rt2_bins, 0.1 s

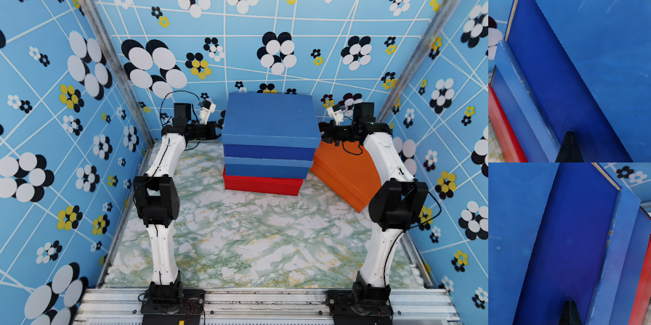R 532 -196 272, 45 77 -45, 23 -59 -77, 0. L 552 155 266, 44 -81 -38, -54 -58 61, 0. Camera -118 73 885, 63 0 -77, 1 -100 0

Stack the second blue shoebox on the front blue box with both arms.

0 128 125 125 127 129 126 255 128 130 125 128 128 129 255
